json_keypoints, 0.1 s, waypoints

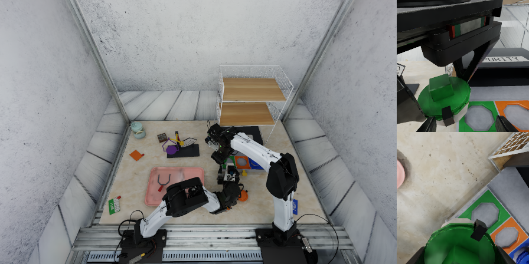R 350 -68 126, 20 -1 -98, 69 -71 15, 64. L 305 -92 114, 100 -3 -1, -3 -100 -1, 57. Camera -135 56 890, 66 0 -75, -1 -100 0
{"right": {"points": [325.8, -67.0, 243.8, 321.2, -38.3, 120.0, 379.5, -97.9, 132.7]}, "left": {"points": [185.5, -88.5, 114.5, 304.3, -130.6, 113.1, 306.6, -53.6, 114.2]}}

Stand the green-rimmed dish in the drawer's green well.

{"right": {"points": [326.4, -67.2, 243.5, 325.4, -41.8, 120.5, 376.2, -94.5, 131.5]}, "left": {"points": [185.2, -88.8, 113.9, 303.4, -131.9, 112.3, 306.8, -56.3, 113.9]}}
